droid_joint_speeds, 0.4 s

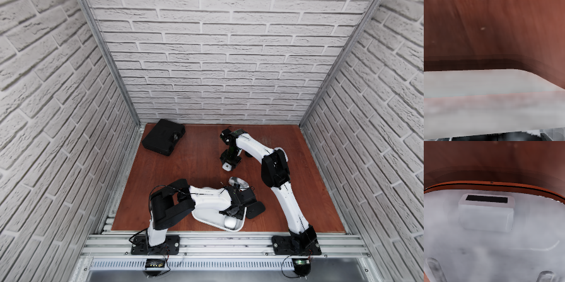R joints 32 145 128 -74 -9 68, 398 -31 20, -12 12 -99, -61 -80 -2, 56. L joints -69 108 66 -37 -6 -52, 144 -35 20, 14 -14 -98, -30 -95 9, 63. Camera -111 83 882, 63 -2 -78, 0 -100 2

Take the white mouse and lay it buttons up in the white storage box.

[-0.07, -0.49, -0.67, 0.43, -0.20, -0.19, 0.56, 0.02, -0.21, 0.21, -0.37, 0.04, 0.01, 0.32]
